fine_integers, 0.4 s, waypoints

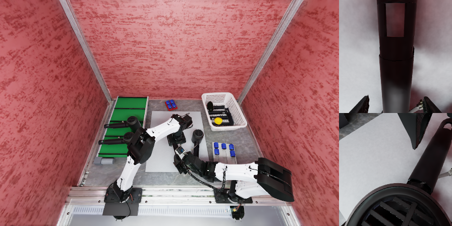R 185 -11 62, 54 53 -65, 70 -71 1, 73. L 289 10 62, -3 2 -100, 25 -97 -3, 57. Camera -119 57 893, 63 0 -78, 0 -100 1
18538,-1131,6222,-24029,-9927,-11116,7346,28879,1029,6166,-30905,-3864,371,5684

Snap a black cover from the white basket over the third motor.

18438,-1223,6108,-24088,-9820,-10988,3279,29208,878,9265,-31473,-3934,-354,5774
